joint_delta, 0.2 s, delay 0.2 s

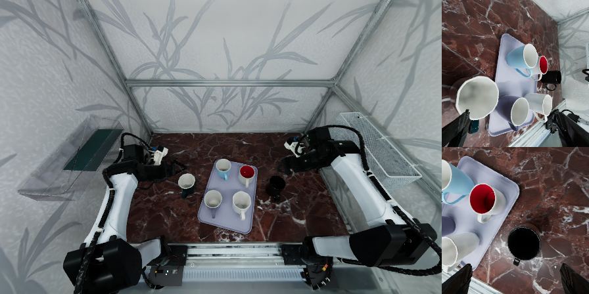R joints 3 82 82 -71 -19 -10, 305 -242 223, 29 33 -90, 30 -92 -24, 93. L joints 15 73 64 -58 48 -3, 289 249 224, 42 -66 -62, -7 -71 70, 94. Camera -49 60 799, 64 0 -77, 0 -100 0

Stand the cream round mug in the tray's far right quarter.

R469474481488476507501 L500500500500500500501
